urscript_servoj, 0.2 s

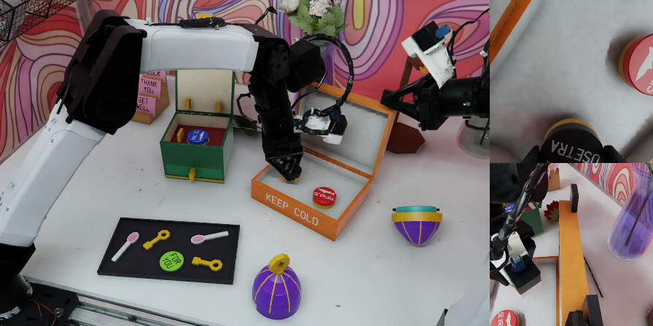R joints -7 96 73 -33 -59 -52, 402 -215 205, 40 81 -42, 90 -45 0, 0. L joints -43 135 120 -64 10 33, 355 -57 63, 2 -26 -97, -97 -25 4, 41. Camera -243 -130 566, 74 20 -64, 26 -97 0
servoj([-0.1274, 1.6776, 1.2703, -0.5789, -1.0356, -0.9084]) # right
rq_move(255) # right
servoj([-0.7525, 2.3589, 2.0983, -1.1195, 0.1674, 0.5801]) # left
rq_move(141) # left

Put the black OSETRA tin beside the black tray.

servoj([-0.8191, 2.1457, 1.8852, -1.0151, 0.0886, 0.3296]) # left
rq_move(255) # left
